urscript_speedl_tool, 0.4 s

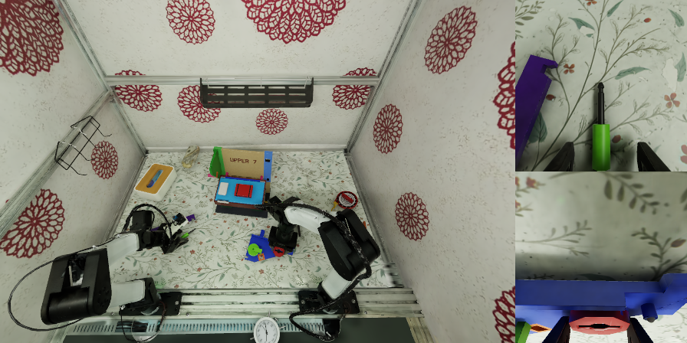R 82 849 309, -11 97 -22, 96 5 -27, 42. L -315 856 365, 51 77 40, 63 -1 -78, 48. Camera 879, 0 77 64, 100 0 0

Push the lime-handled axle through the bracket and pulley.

speedl(in_tool([0.000, 0.000, 0.000, 0.00, 0.00, 0.00]), a=5) # right
rq_move(255) # right
speedl(in_tool([-0.002, 0.000, 0.024, 0.00, 0.00, 0.00]), a=5) # left
rq_move(124) # left
